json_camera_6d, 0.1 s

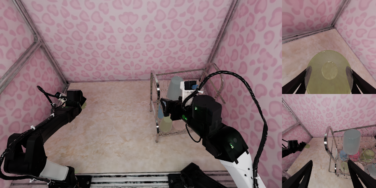R 126 25 586, -38 -44 81, 92 -6 40, 84. L -413 53 900, -42 -14 90, 56 -82 13, 83. Camera 875, -2 -64 -76
{"right": {"position": [0.126, 0.025, 0.586], "rotation": [0.128, -0.896, -0.426, 0.915, -0.059, 0.399], "gripper": 0.084}, "left": {"position": [-0.413, 0.053, 0.900], "rotation": [-0.717, -0.554, -0.424, 0.555, -0.821, 0.134], "gripper": 0.083}}

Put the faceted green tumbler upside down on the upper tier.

{"right": {"position": [0.099, 0.019, 0.584], "rotation": [0.293, -0.888, -0.354, 0.865, 0.089, 0.493], "gripper": 0.085}, "left": {"position": [-0.374, 0.052, 0.875], "rotation": [-0.790, -0.460, -0.406, 0.523, -0.851, -0.054], "gripper": 0.042}}
